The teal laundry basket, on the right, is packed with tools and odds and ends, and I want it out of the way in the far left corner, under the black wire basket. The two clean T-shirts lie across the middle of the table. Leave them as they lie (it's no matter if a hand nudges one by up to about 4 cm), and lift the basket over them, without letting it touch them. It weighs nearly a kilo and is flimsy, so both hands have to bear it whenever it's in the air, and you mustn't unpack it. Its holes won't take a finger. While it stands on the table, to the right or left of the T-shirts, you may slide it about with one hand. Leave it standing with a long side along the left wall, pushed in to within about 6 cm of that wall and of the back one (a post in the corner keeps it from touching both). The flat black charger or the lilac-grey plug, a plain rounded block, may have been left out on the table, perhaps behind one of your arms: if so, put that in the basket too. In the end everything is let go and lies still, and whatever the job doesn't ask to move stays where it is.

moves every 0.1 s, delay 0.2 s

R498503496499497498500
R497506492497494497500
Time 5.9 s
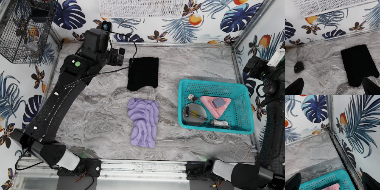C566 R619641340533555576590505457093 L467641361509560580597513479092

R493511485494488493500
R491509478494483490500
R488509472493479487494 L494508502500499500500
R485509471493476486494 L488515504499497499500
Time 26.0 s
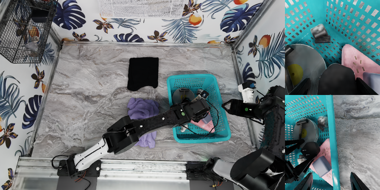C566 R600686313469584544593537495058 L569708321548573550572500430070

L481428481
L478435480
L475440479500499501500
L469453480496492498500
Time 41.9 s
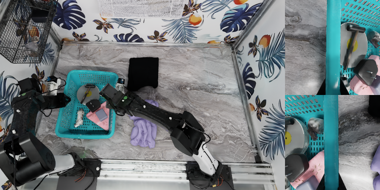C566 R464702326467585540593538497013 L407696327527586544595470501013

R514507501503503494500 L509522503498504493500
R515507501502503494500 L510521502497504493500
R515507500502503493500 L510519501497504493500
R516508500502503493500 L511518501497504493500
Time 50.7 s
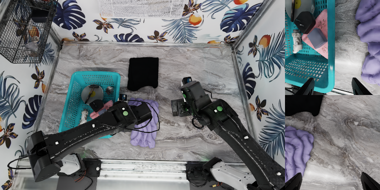C566 R545673312493587548599500515090 L471685295470591528595532497058

hold
L499504502
L497509503
L493519506
L490526510
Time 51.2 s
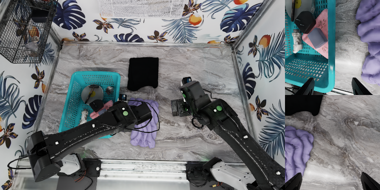C566 R545674312493588548599500515090 L470686295470591528595532497058

L490528513501502498494
L493526515503503496494
L497520514504504495495
L500516514504504494500
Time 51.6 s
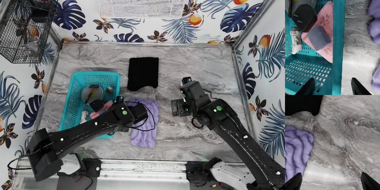C566 R545674312493588548599500515090 L465695296466591524593536498055

L502510513504504494500
L503508511504503495500
L503503509504503496460
L504500507503502496460
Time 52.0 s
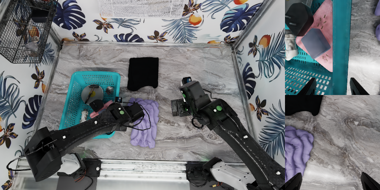C566 R545674312493588548599500515090 L463701298467591525594534497052

L503498506503502497466
L501497505503501498486
L500497504503501498488
L500497504503501498488
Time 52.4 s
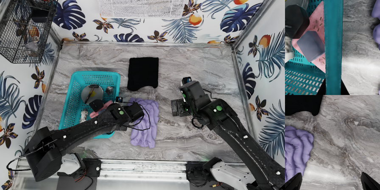C566 R545674312493588548599500515090 L464702299469592526594533496013

L500497504503501498488
L498497511502501498490
L495497517502500498490
L488497529
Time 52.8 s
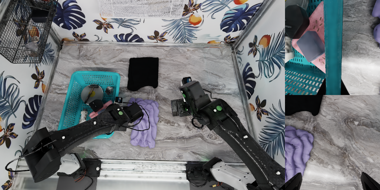C566 R545674312493588548599500515090 L463702299470592526594533495013

L484497536
L488497530
L489497532502502500490
L489497536502503500490
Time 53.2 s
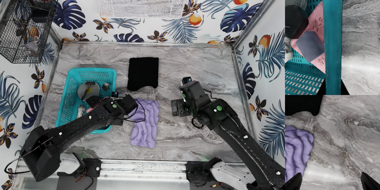C566 R545674312493588548599500515090 L458702306470592525595531498013

L489497539502503500490
L486497544503503500490
L486497546503504500490
L488497543503504500490
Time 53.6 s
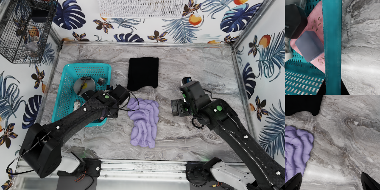C566 R545674312493588548599500515090 L452702314470592524595531499013

L487498546503504500490
L487498547503504500490
L489498545503504500490
L488498547503504500490
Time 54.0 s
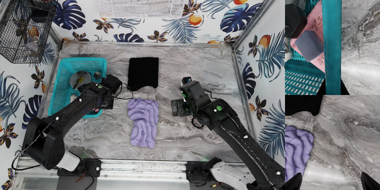C566 R545674312493588548599500515090 L446702325470592524595531499013

L487498549503504500490
L488498547503504499490
L487498548503504499490
L486499549503504499490
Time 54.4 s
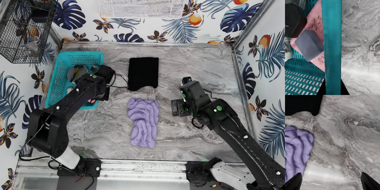C566 R545674312493588548599500515090 L440702336469592523595532499013

L488499546503504499490
L487499548504504499490
L486499548504503499490
L487499547503503499490
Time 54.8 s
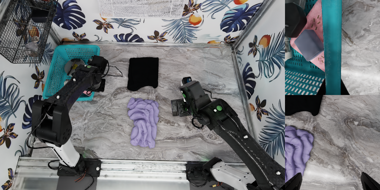C566 R545674312493588548599500514090 L434702347469592523595532498013

L485500548503503499490
L485500547503503499490
L486500544503503499490
L493500533503503499490
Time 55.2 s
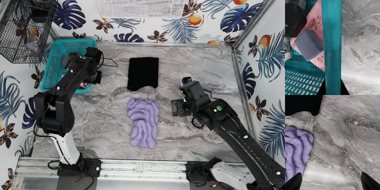C566 R545674312493588548599500514090 L428702359469592523595532498013

L495500529503503499490
L497501527503503499490
L496501529503502499490
L495501527503502499490
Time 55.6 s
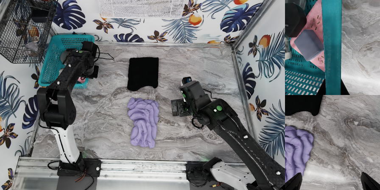C566 R545674312493588548599500514090 L424702366469592524595532498013

L497501524503502498490
L498501521503502498490
L499501520503502498490
L499501520503502498490
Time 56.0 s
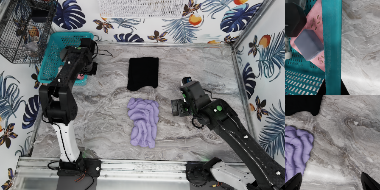C566 R545674312493588548599500514090 L422702371469592524595532498013

L499501520503502498490
L499501520503502498490
L501501518503502498490
L502501516503502498490
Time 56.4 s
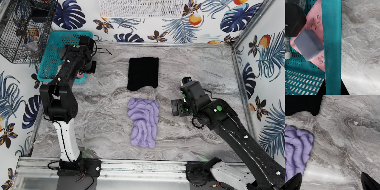C566 R545674312493588548599500514090 L420702373469592523595532497013

L503502515504502499490
L503502515504502499490
L502502515504502499490
L502502515504502499490
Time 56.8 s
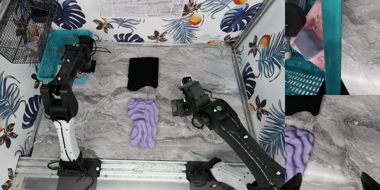C566 R545674312493588548599500514090 L420701374469592523595532497013

L502502515504502499490
L502502515504502499490
L502502515504502499490
L502502515504502499530
L502502515504502499530
L502503514504501498523
L503507505
